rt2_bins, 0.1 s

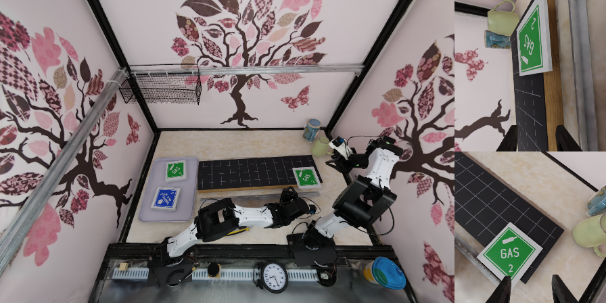R 280 -441 210, 58 37 -73, 60 -80 7, 43. L 203 -259 87, 77 -49 -42, -42 10 -90, 39. Camera -148 54 902, 61 -4 -79, -10 -99 -3

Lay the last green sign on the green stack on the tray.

0 128 128 128 127 127 128 135 128 128 128 128 128 128 147
